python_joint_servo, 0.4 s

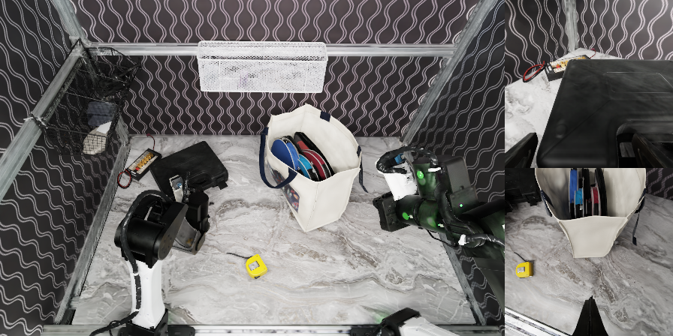R joints 22 61 89 -77 1 1, 225 -222 333, 61 22 -76, 34 -94 0, 0. L joints -17 116 36 60 -48 -15, 431 305 63, 82 53 -24, 54 -84 -1, 93. Camera -119 61 888, 62 -1 -78, 0 -100 1
right.servo_j([0.377, 1.057, 1.551, -1.347, 0.023, 0.021])
right.gripper.move(0.000)
left.servo_j([-0.299, 2.023, 0.624, 1.042, -0.831, -0.262])
left.gripper.move(0.093)

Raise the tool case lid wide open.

right.gripper.move(0.001)
left.servo_j([-0.283, 2.043, 0.614, 1.078, -0.819, -0.256])
left.gripper.move(0.060)
